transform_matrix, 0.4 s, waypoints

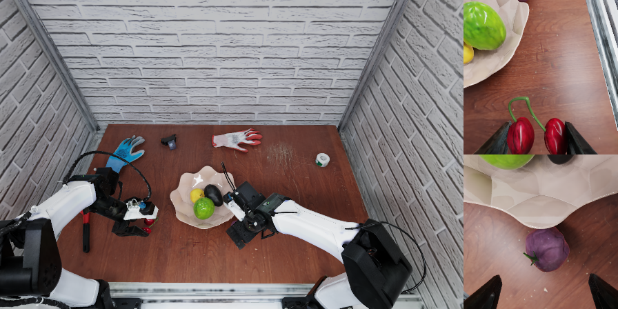R 222 -99 76, 22 22 -95, 69 -73 -1, 85. L 224 211 98, -6 -61 -79, -100 9 0, 53. Camera -118 -48 870, 63 -1 -77, -1 -100 1
right matrix: 0.695 0.686 0.217 0.222 0.649 -0.728 0.221 -0.099 0.310 -0.012 -0.951 0.076; gripper: 0.085
left matrix: -0.074 -0.996 -0.055 0.224 -0.790 0.092 -0.606 0.211 0.609 -0.001 -0.793 0.098; gripper: 0.053

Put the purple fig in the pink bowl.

right matrix: 0.704 0.671 0.234 0.240 0.635 -0.742 0.216 -0.087 0.319 -0.003 -0.948 0.034; gripper: 0.086
left matrix: 0.036 -0.999 0.030 0.268 -0.793 -0.047 -0.608 0.169 0.608 -0.002 -0.794 0.108; gripper: 0.033
